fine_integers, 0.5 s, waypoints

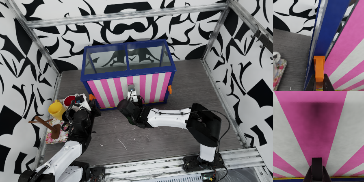R 359 30 174, 93 1 -37, 1 -100 0, 14. L 342 246 182, 97 -6 -23, -1 -97 24, 10. Camera -93 30 889, 56 -4 -83, -10 -99 -3
35935,3017,17409,-25906,-71,-17667,1381,34183,24584,18153,23106,2120,18208,997

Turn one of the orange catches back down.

36151,3099,17209,-25905,-154,-17564,0,34472,24037,20670,15821,7626,13054,0
